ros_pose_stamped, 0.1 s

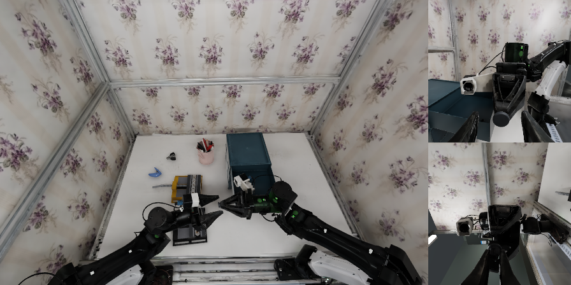R 154 -2 291, 4 100 0, -3 0 -100, 10. L 154 20 289, 20 -96 20, -98 -20 3, 48. Camera -114 34 904, 66 -2 -75, -5 -100 -2
right_pose: {position: {x: 0.1543, y: -0.0024, z: 0.2906}, orientation: {x: -0.708, y: 0.026, z: -0.004, w: 0.706}}
right_gripper: {position: 0.0105}
left_pose: {position: {x: 0.1539, y: 0.0201, z: 0.2885}, orientation: {x: 0.498, y: -0.391, z: 0.593, w: 0.498}}
left_gripper: {position: 0.0479}

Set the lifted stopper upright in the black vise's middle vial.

right_pose: {position: {x: 0.1544, y: -0.0024, z: 0.2907}, orientation: {x: -0.708, y: 0.026, z: -0.004, w: 0.706}}
right_gripper: {position: 0.0061}
left_pose: {position: {x: 0.1539, y: 0.0201, z: 0.2889}, orientation: {x: 0.499, y: -0.391, z: 0.592, w: 0.498}}
left_gripper: {position: 0.0128}
